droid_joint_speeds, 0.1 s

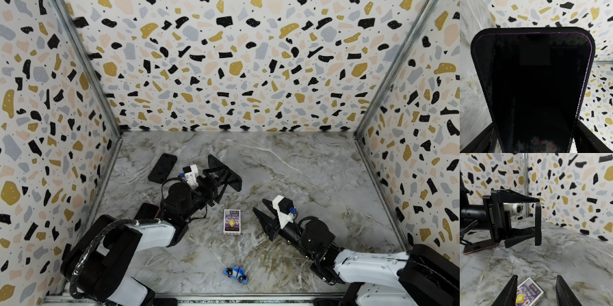R joints 48 73 13 58 2 1, 246 -45 191, 71 70 -1, 70 -71 0, 39. L joints -27 88 28 58 17 -90, 347 69 207, 71 -70 -1, 2 0 100, 74. Camera -138 62 889, 65 -1 -76, 0 -100 1

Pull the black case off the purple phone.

[0.00, 0.00, 0.00, 0.00, 0.00, 0.00, 0.57, 0.00, 0.00, 0.00, 0.00, 0.00, 0.00, 0.32]
